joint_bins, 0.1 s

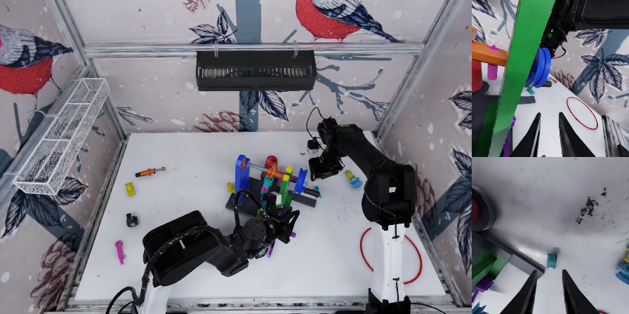R joints 8 130 113 -68 -4 -7, 458 -231 71, 7 10 -99, 26 -96 -7, 36. L joints -57 112 40 70 -7 -27, 279 -102 141, 64 -77 -6, -68 -59 44, 26. Camera -126 71 876, 65 0 -76, -1 -100 0

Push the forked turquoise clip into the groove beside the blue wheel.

128 129 125 132 128 129 102 128 128 128 128 128 128 69
